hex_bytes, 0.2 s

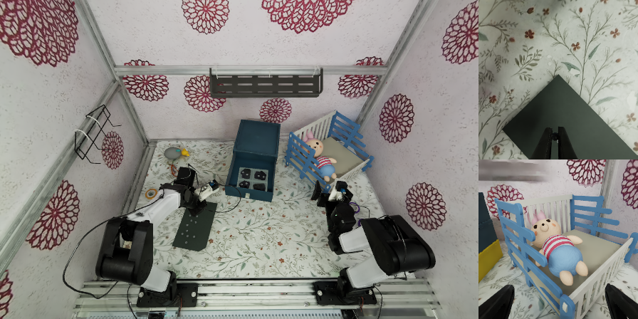R 368 739 478, 14 4 99, 99 1 -14, 94. L -151 814 429, 29 91 30, 58 9 -81, 6. Camera 882, 0 77 64, 100 0 0

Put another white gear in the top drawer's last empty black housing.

80080080080080080000097870D6DD87082E794FFF
